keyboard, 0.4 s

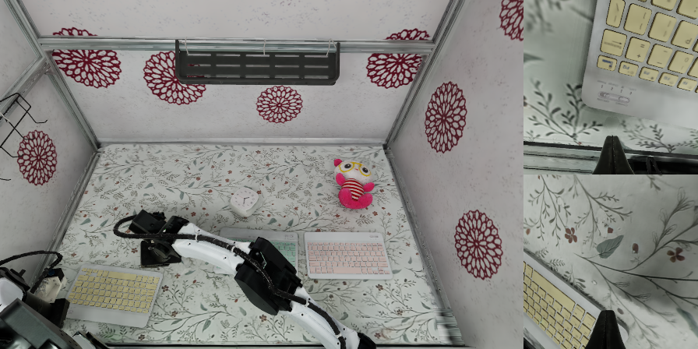R -299 843 370, -44 89 11, 88 40 27, 0. L -507 848 201, 1 100 0, 99 -1 14, 0. Camera 881, 1 77 63, 100 -1 0

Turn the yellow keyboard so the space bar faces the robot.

R> s1
